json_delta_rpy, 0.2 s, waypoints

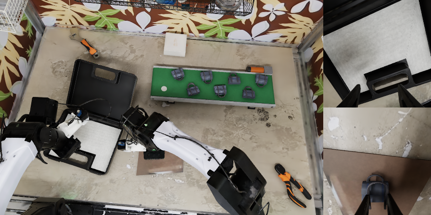R 237 26 39, 0 0 -100, 99 12 0, 26. L 224 298 90, 15 -11 -98, -57 -82 1, 55. Camera 62 -3 875, 37 2 -93, 8 -100 1

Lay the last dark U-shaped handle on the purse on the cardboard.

{"right": {"position": {"x": -2.7, "y": 0.5, "z": -2.0}, "rotation": {"roll": 0.0, "pitch": 0.3, "yaw": 0.5}, "grip": 0.17}, "left": {"position": {"x": -0.1, "y": 0.0, "z": 0.1}, "grip": 0.57}}
